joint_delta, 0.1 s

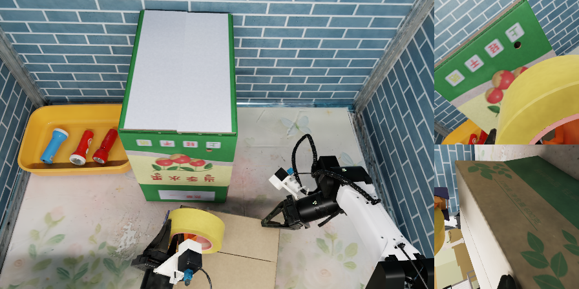R joints 2 93 69 -78 -59 -16, 243 -151 194, -14 85 -51, 12 -49 -86, 0. L joints -81 59 37 19 -68 31, 195 62 313, 97 -23 -3, -20 -80 -56, 24. Camera -5 5 963, 52 -5 -85, -2 -100 4

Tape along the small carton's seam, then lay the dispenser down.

R504511479513562500500 L500499515531509513476
